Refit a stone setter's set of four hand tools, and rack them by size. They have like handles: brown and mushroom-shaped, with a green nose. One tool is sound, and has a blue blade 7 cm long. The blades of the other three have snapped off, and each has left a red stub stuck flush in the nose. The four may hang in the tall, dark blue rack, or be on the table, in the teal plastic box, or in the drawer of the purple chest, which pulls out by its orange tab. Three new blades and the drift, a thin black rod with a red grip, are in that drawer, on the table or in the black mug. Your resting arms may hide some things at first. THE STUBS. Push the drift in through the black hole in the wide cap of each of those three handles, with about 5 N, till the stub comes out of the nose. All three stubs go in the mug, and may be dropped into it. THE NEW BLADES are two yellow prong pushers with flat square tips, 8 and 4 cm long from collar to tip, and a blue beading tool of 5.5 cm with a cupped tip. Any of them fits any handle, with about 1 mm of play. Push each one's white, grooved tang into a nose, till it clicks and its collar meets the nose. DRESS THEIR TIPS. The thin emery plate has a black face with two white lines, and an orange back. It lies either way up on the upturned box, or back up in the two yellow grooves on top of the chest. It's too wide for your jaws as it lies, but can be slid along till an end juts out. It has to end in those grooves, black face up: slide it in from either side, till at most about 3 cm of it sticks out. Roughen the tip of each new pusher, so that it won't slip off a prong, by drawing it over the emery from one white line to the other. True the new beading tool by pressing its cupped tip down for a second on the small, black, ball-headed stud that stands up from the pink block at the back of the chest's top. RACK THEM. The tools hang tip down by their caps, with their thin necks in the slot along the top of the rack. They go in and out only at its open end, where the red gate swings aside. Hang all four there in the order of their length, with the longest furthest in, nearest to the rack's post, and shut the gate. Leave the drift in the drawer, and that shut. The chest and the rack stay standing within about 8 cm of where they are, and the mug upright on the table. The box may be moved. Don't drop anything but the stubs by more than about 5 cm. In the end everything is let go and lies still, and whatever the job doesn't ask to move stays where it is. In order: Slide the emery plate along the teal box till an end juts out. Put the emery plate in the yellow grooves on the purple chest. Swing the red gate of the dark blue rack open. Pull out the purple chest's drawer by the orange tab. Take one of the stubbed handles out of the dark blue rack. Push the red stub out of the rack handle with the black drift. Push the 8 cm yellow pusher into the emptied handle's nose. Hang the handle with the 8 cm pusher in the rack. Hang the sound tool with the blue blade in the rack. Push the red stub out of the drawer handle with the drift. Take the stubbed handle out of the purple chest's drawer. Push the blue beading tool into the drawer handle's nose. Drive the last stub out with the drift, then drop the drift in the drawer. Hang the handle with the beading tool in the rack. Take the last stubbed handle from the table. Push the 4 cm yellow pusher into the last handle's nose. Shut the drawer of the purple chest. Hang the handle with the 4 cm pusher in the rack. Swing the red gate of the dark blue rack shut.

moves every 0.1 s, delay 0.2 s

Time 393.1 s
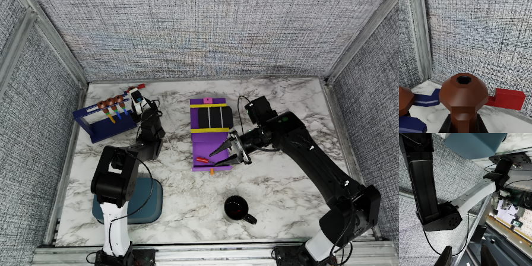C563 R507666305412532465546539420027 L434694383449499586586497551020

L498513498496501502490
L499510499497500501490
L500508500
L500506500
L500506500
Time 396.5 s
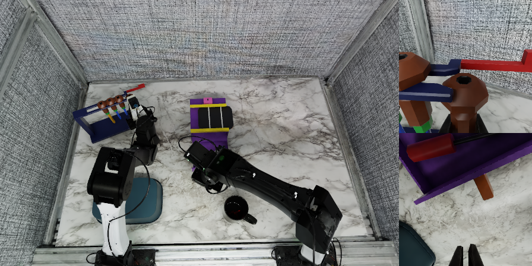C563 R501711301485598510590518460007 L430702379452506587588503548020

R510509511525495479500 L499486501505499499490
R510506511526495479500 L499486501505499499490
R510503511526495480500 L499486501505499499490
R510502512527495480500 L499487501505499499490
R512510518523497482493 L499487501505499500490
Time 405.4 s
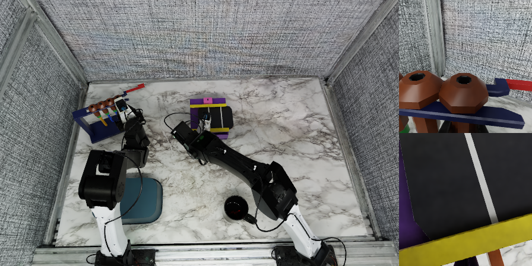C563 R502720347515582555597499476000 L421699376450503587587501550031

L500495500
L500495500
R499488492 L506495490
R497476483 L512495480
R495465476500499501500 L517497472
R500455474499498504531 L517490470502495499500
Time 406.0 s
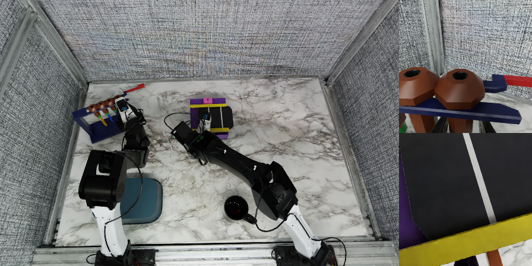C563 R503720347517581556597497475000 L423700375451503587587501549031

R504447474498496506531 L514481473503489498500
R510449476496497506521 L510478476503486497500
R519461473493496506500 L507481478500482497500
R523474468490494505500 L504487480498479496500
R524482467489493505500 L502489483497479497500
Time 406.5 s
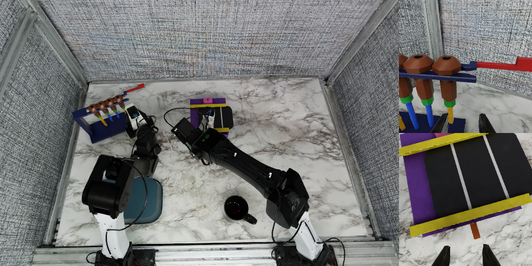C563 R505700343513579560597503475031 L433696367446503584584500554031

R526488466489492508500 L507480489497479497505
R527494464489491510500 L511472493497480497505
R526500464490491511500 L514468496498481497500
R523500467491490512511 L515468499497484498500
R520501468492490514511 L514473502495486499500
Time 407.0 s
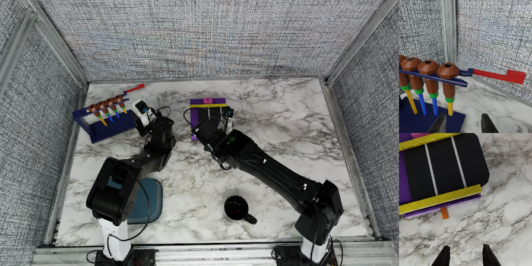C563 R521694333508584553597505477031 L441687366431506573573497569035

R519503468492489514506 L513476505494488500500
R520503467492489514509 L514487512494489501507
R520503466492488515509 L515502519492490503507
R518503467492488514500 L514516522490491504500
R518503466492488514508 L507533521490490504500
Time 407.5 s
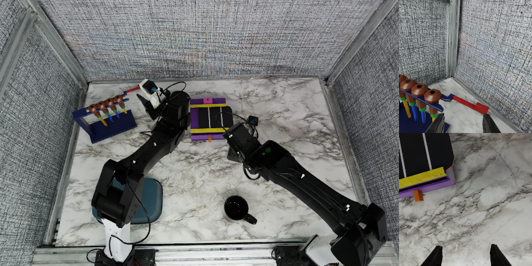C563 R536694324497587549597514480050 L450671374424507565564490576041

R516503466492487514508 L500541518491489503500
R517505465492487514500 L495546517493488502500
R518505463492487514505 L486540515493490503500
R518506462492486514500 L478530511494492503500
R516507462491486514500 L471519508495493503500
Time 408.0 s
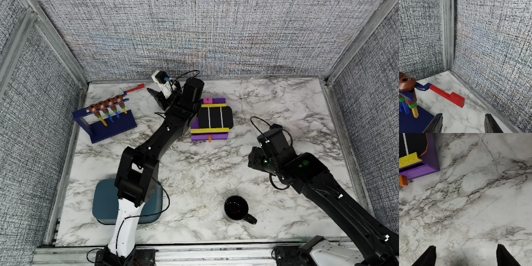C563 R550693316485588544596524483060 L455682385420511559559495581041

R505507468492487512500 L475510507498494502500
R500507470492487511531 L484506504499496502500
R498508472492487510531 L494507502498498502500
R500508472493488510516 L497508501497499502500
R499507474494489510500 L497509500497499502500
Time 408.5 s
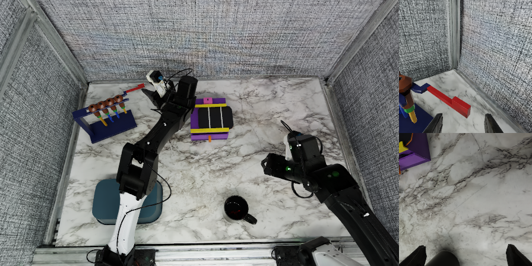C563 R560692309477589540594531486093 L448685387417511555555496584041

R495506475494489510500 L497509500497499502500
R493505477494490509500 L498509500497499502500
R492505479495490509500 L498510500497499502500
R492505479495491509500 L499509499497499502500
R493505479495491509500 L499505499
